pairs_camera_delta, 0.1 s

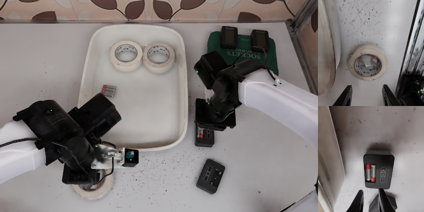R 129 55 718, -13 45 88, 99 14 8, 21. L -158 145 603, 0 47 88, 2 88 -47, 47. Camera 729, 4 -47 -88

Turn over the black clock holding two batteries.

R: position x=+8 y=-14 z=+9 rotation rx=+0.2 ry=-0.9 rz=-0.5 grip=+41 | L: position x=+0 y=+0 z=+0 grip=-1
